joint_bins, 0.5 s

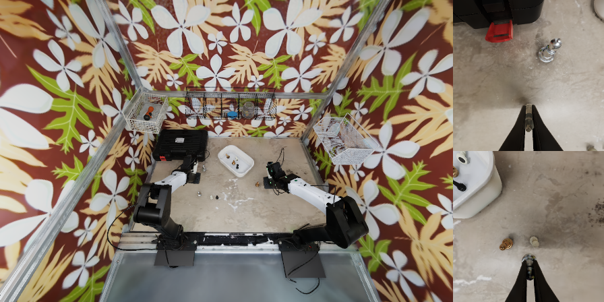R joints 24 81 46 -28 9 17, 304 -194 77, 46 4 -89, 9 -100 0, 12. L joints -7 91 48 -20 0 1, 348 260 42, 43 -7 -90, -14 -99 0, 11. Camera -116 66 895, 63 -1 -78, 0 -100 1

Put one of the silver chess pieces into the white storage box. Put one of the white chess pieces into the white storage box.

127 129 127 129 128 127 0 126 121 135 115 126 126 0
